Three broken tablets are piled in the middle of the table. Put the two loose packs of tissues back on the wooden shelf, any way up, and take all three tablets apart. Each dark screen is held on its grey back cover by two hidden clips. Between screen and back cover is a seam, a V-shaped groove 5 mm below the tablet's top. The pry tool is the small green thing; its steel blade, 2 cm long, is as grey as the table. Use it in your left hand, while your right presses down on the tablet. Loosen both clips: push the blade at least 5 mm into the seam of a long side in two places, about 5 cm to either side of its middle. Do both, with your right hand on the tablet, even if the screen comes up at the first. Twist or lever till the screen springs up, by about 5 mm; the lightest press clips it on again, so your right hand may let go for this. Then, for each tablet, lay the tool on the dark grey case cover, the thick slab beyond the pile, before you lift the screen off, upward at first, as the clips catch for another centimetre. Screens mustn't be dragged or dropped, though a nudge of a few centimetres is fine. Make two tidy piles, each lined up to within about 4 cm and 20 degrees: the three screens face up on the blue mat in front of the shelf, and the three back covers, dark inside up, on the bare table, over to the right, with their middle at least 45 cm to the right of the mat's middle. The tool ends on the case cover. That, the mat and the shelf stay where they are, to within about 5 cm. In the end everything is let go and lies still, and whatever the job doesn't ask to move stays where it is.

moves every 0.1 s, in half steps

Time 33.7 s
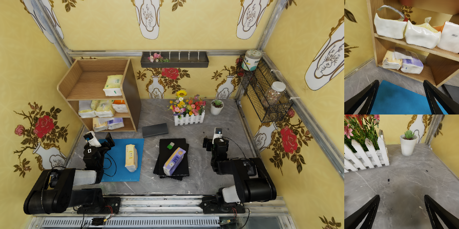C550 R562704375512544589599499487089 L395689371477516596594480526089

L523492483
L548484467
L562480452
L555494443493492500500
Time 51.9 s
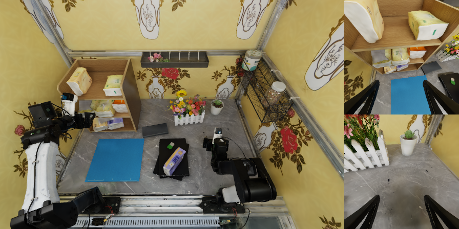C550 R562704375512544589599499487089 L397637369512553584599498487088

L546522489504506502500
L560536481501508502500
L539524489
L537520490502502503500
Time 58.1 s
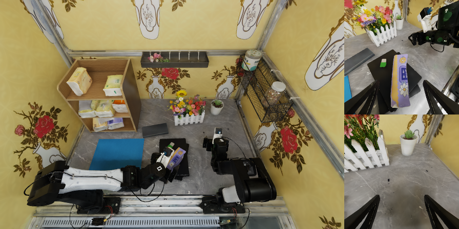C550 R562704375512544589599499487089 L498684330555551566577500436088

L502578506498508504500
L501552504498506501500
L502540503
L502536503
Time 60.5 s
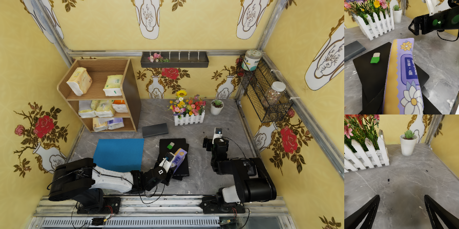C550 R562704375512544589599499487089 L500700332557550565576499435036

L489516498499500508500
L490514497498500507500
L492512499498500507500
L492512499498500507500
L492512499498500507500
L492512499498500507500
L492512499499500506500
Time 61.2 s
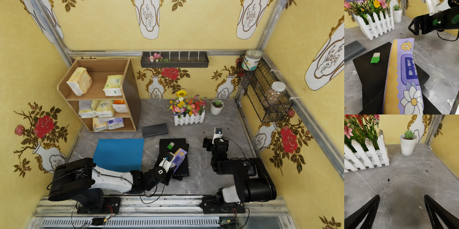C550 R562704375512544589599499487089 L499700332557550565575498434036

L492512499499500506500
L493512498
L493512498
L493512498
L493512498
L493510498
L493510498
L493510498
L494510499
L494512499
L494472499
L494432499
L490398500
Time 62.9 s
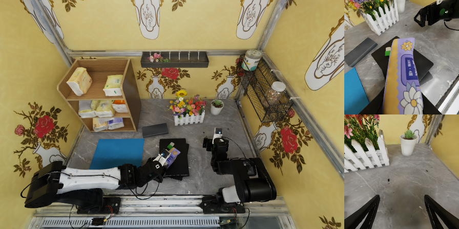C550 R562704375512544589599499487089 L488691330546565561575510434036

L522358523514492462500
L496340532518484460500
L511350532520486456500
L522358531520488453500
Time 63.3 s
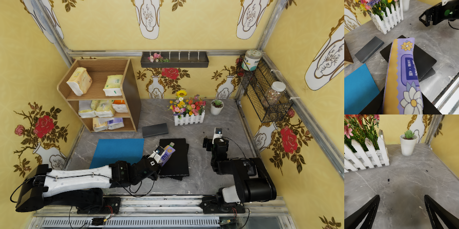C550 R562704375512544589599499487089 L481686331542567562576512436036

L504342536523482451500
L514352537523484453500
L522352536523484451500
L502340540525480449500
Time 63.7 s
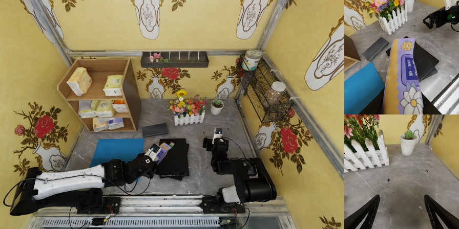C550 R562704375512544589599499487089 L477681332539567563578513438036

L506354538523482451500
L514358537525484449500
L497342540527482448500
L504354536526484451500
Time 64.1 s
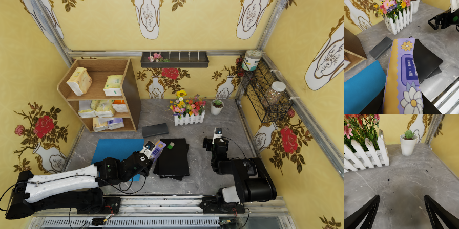C550 R562704375512544589599499487089 L470677333536566566580514442036

L512356536526484451500
L493342538528482450500
L500354537526484454500
L509358536527486453500
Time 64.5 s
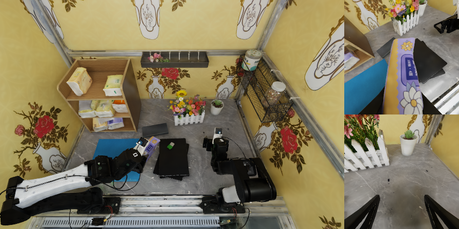C550 R562704375512544589599499487089 L464672335534565568584513447036

L490346537529484452500
L497358537529484454500
L466334542530480453500
L489346535531484455500
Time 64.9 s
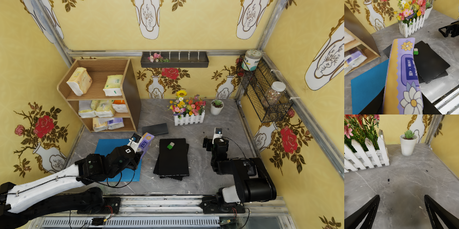C550 R562704375512544589599499487089 L457666337530563571587513452036

L462334540532480456500
L484356532531486458500
L458342538532482459500
L481356531531488458500
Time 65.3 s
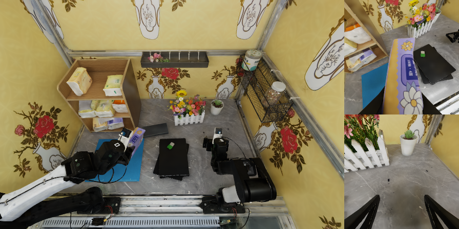C550 R562704375512544589599499487089 L448659339524562575591513460036

L460340537534486458500
L484356529534492458500
L460340534536488461500
L483354527537494463500
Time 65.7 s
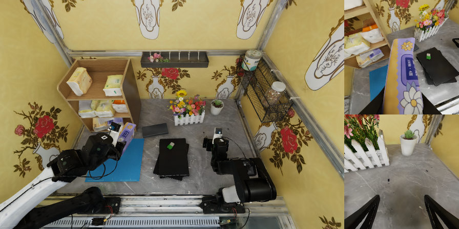C550 R562704375512544589599499487089 L441654341521562576593512465036

L459338535540488463500
L480354527540494463500
L456338535541490465500
L478352528544496468500
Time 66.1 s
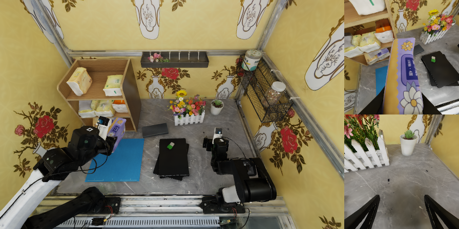C550 R562704375512544589599499487089 L429646344515562577596509475036

L456336535548492470500
L483352527547500473500
L453334534549492476500
L480346530551500478500
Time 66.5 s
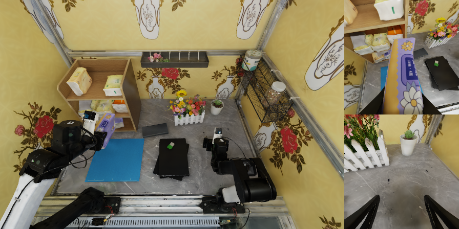C550 R562704375512544589599499487089 L420639345511561579599504483036

L456334538551494482500
L479352533552502487500
L453336537553496488500
L476350532554504493500
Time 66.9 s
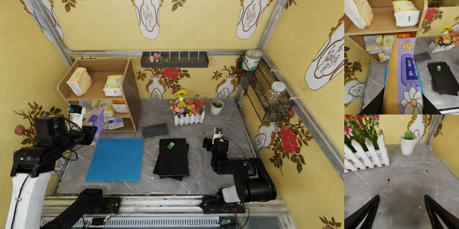C550 R562704375512544589599499487089 L411633347507560579600499492036

L490356530555506497500
L476348532556506501500
L477354529554502503500
L478356531555500504500
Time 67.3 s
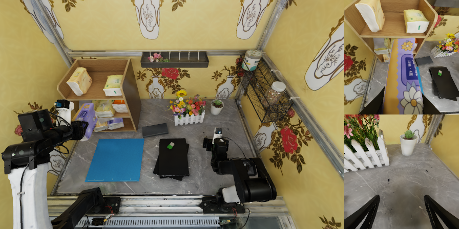C550 R562704375512544589599499487089 L405629348505559580600496497036

L484360536555504507500
L464352546553498508500
L465348543557496510500
L461346548558496515500
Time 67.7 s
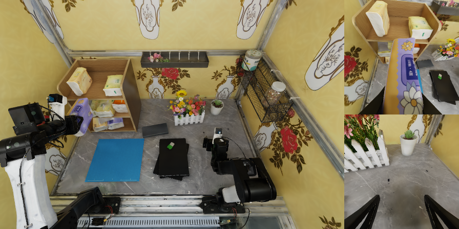C550 R562704375512544589599499487089 L400625352505559581600493500036

L477366539553500515500
L471360558555498517500
L485364551556502519500
L479366573554502520500
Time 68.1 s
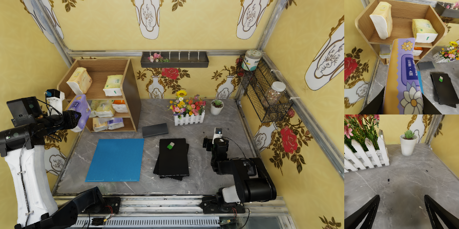C550 R562704375512544589599499487089 L396624357504560580600491502036

L482368560556502519500
L487364549557502520500
L489362543559502519500
L492360536560502521500
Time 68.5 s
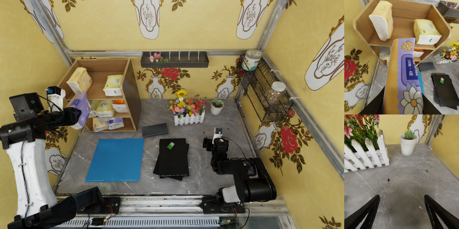C550 R562704375512544589599499487089 L395624361504560580600491501035

L491366566557502520500
L493374592557500520500
L491374586556500519500
L490372574556498519500
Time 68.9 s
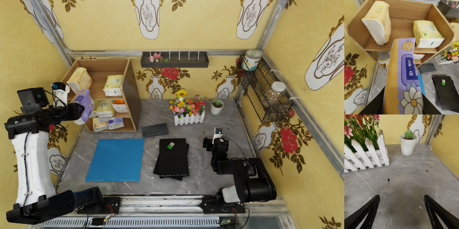C550 R562704375512544589599499487089 L395626368506562579600492499035

L488362548560496518500
L490356537560496518500
L492358533560496518500
L495366561557496517500
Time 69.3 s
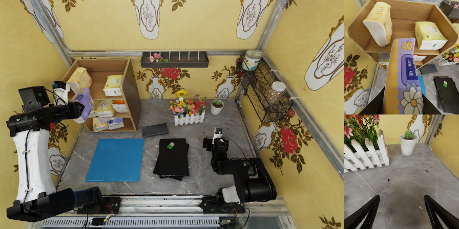C550 R562704375512544589599499487089 L394626370504561579600493500035

L495366561557498517500
L494366556559498516500
L490368571558496515500
L492364563559496516500
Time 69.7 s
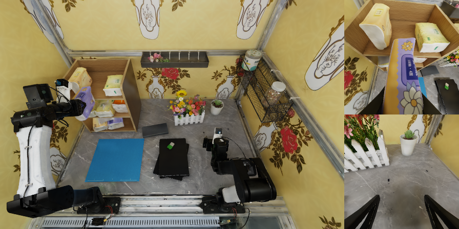C550 R562704375512544589599499487089 L395626374504561579600493500035

L494366559558496515500
L492366553558496515500
L495360544559496513500
L496360542559498513500
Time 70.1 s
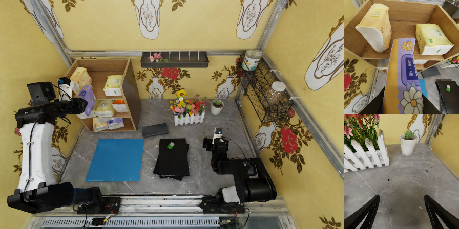C550 R562704375512544589599499487089 L394627377504561579600494500035

L496366570557498513500
L497366567557498513500
L496368565557498513500
L494368564559498513500
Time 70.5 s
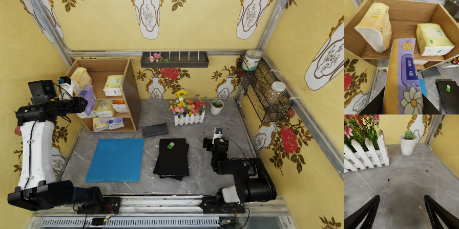C550 R562704375512544589599499487089 L395627378503562578600494501035

L494368564561498512500
L494366564561500512500
L494366564561500512500
L493368562562500514500
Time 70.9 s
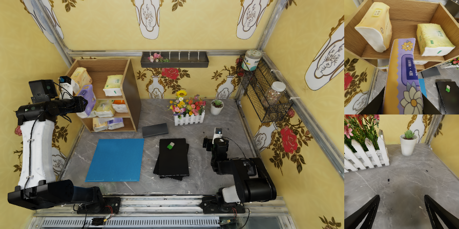C550 R562704375512544589599499487089 L395627378502563578600494502035

L495376591562500514500
L495376591562502514500
L493374589562502514500
L494376579562504514500
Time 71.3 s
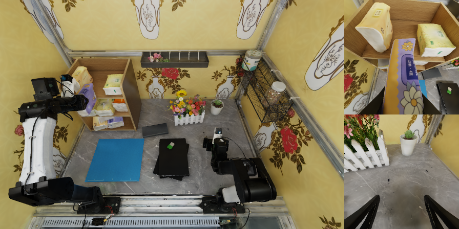C550 R562704375512544589599499487089 L395627381501563578600495503035

L496376580561504512500
L497382604561504512500
L497382601561504512500
L498382596563504511500
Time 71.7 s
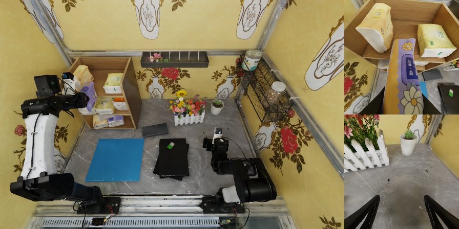C550 R562704375512544589599499487089 L394627385500563578600496503035

L500388612563504511500
L502386600560504511500
L500386592560504511500
L502386590559506509500
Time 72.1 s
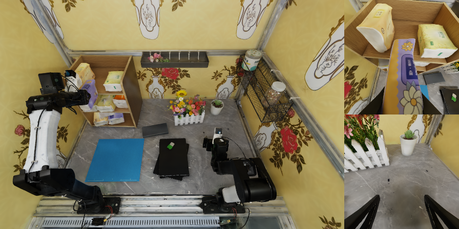C550 R562704375512544589599499487089 L394627390499562578600497503035

L503392609559506509500
L504392604558506507500
L505400625558506507500
L506398610558506507500
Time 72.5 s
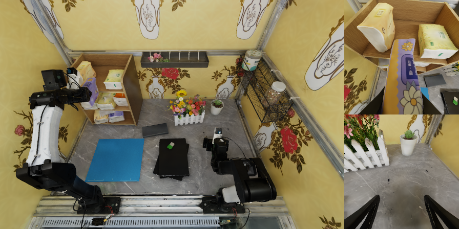C550 R562704375512544589599499487089 L394627394499563578600497504035

L506400610558506507500
L506400610560508508500
L506400607563508508500
L506400607563508508500
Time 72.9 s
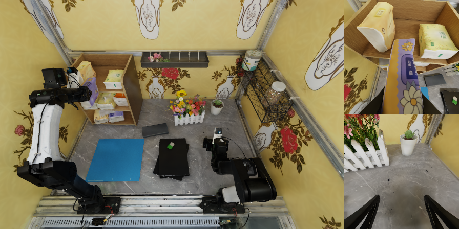C550 R562704375512544589599499487089 L394627394498564577600497505035

L506402607563508508500
L506402607563508508500
L506402607563508508500
L506402607563508508500
L506402607563508508500
L506402607563508508500
L506402607562510507500
L506402607562510507500
L506402607562510507500
L506402607562510507500
L500500500500500500500
hold
L501496504
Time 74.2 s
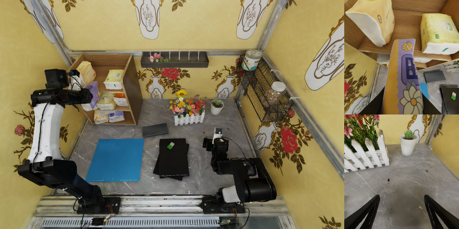C550 R562704375512544589599499487089 L394633392499570571600497505035

L499470516517500503500
L498446524526500505500
L497438527531500505500
L496434528532500506500
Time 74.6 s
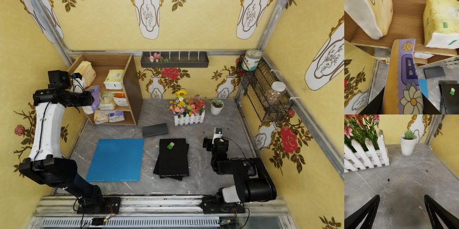C550 R562704375512544589599499487089 L395636391500574567600496505035

L494434529532500506500
L496436528531500505500
L496440525529500506500
L495444521525500504500
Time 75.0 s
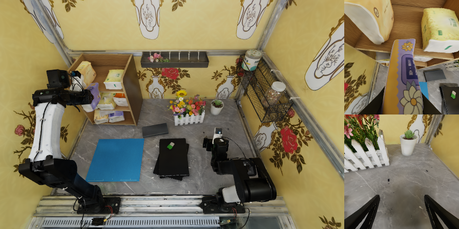C550 R562704375512544589599499487089 L394632393499570572600497505035

L496454518522500503500
L496470515514500502500
L497486510508500501500
L498500507
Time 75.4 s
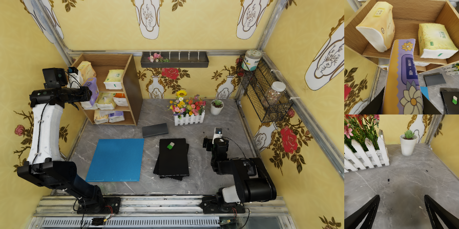C550 R562704375512544589599499487089 L394627394498564577600498505035

L499502506
L499502506
L496488498513504501500
L494474492528508502500
L495460486538512502500
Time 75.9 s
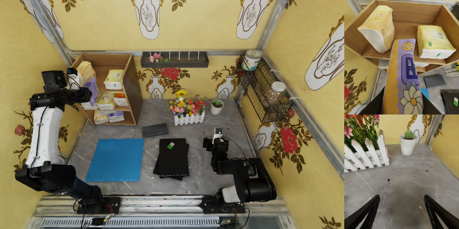C550 R562704375512544589599499487089 L394627393499559581600497503035

L493448483545514504500
L494442485548516505500
L496446488546518506500
L499464496532516504500
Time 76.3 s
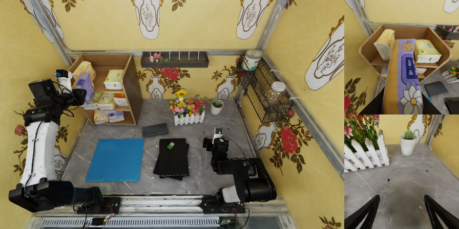C550 R562704375512544589599499487089 L392619389502539592600499498035

L502478503518512501500
L505496531507508500500
L503512552
L503522572
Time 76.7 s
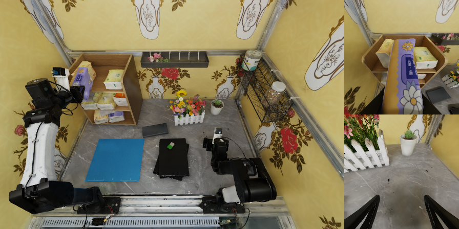C550 R562704375512544589599499487089 L392615393505531595600500495035

L503524582494502499500
L502520580
L500512577
L497508577
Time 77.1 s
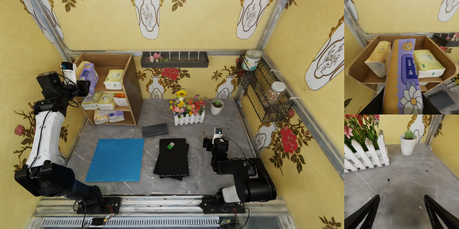C550 R562704375512544589599499487089 L393617405508532595600500492035

L497512577
L495518578494496499500
L496522580493496498500
L498524578493496498500
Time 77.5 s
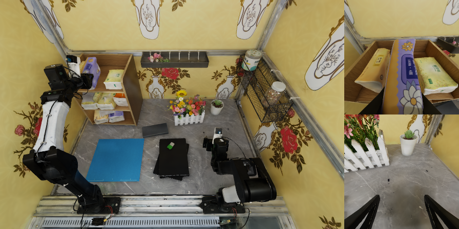C550 R562704375512544589599499487089 L393616417507530595600501492035

L499528573492496499500
L498530551490498497500
L498542541482498499500
L498554531472496498500
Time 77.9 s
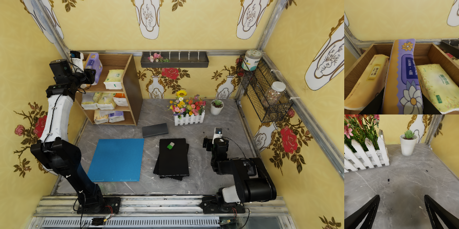C550 R562704375512544589599499487089 L393616426507530595600501492035

L499556526470496500500
L500572517466498500500
L500582507464498499500
L498580504464498499500
